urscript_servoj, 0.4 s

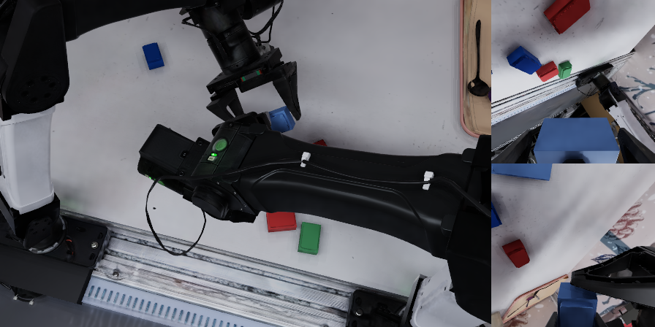R joints 78 99 70 -55 58 -48, 205 -21 167, 83 -11 -55, 51 58 64, 31. L joints -36 116 97 -75 49 -39, 222 -19 164, -49 -57 -65, 25 -81 53, 82. Camera -97 -71 720, 40 11 -91, 25 -97 -1
servoj([1.3693, 1.7204, 1.2275, -0.9678, 1.0157, -0.8399]) # right
rq_move(167) # right
servoj([-0.6255, 2.0214, 1.6875, -1.3172, 0.8567, -0.6831]) # left
rq_move(21) # left

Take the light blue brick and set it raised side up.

servoj([1.3909, 1.7290, 1.2533, -1.0232, 1.0188, -0.7999]) # right
rq_move(208) # right
servoj([-0.5299, 2.0430, 1.8132, -1.5036, 0.8165, -0.5728]) # left
